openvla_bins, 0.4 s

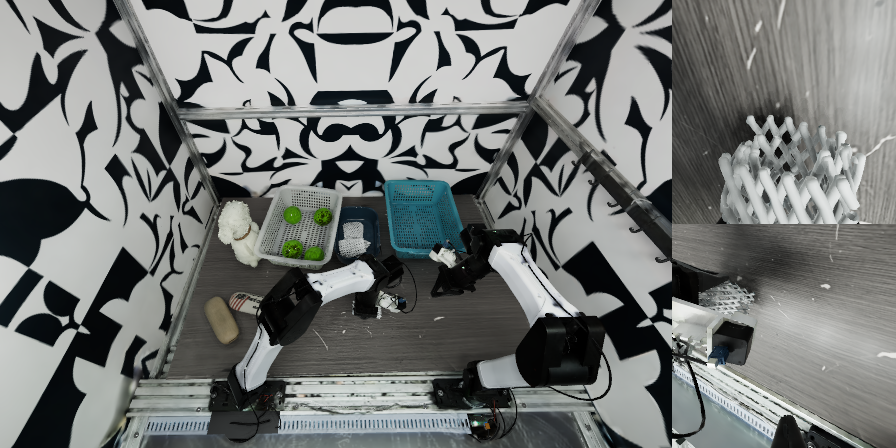R 279 194 799, -49 60 63, 86 21 47, 0. L 89 273 902, -2 64 77, -11 77 -64, 42. Camera 907, 0 -63 -78

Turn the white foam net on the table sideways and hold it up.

128 128 128 128 128 128 0 134 120 116 129 166 87 114
